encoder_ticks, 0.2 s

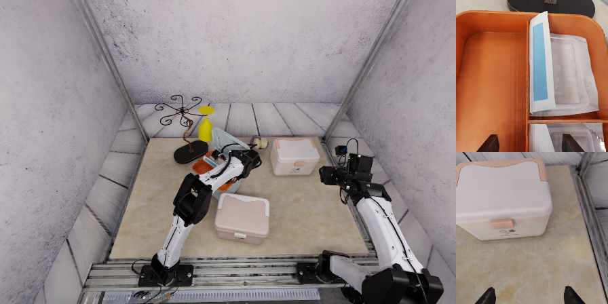R joints -11 62 57 -36 -5 -4, 329 -352 245, 75 -5 -65, -7 -100 0, 58. L joints -42 128 111 -71 -43 -92, 411 96 131, 48 50 -72, 76 -65 6, 50. Camera -121 75 900, 65 -2 -76, -2 -100 1
1928,2759,2695,1643,1993,2001,58,1572,3507,3312,1242,1553,1002,50

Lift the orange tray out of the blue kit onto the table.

1928,2759,2695,1643,1993,2001,59,1571,3497,3287,1266,1555,1001,51
